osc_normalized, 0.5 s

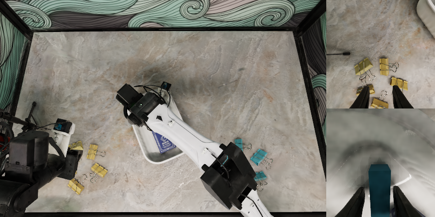R 376 18 22, 28 -16 -95, -42 -91 3, 39. L 230 263 128, 42 -10 -90, -23 -97 1, 36. Camera 166 -4 753, 30 1 -95, 0 -100 -1

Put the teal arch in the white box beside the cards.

[-0.008, -0.016, 0.459, 0.007, 0.002, 0.020, 0.16, 0.000, 0.000, 0.000, 0.000, 0.000, 0.000, 0.22]
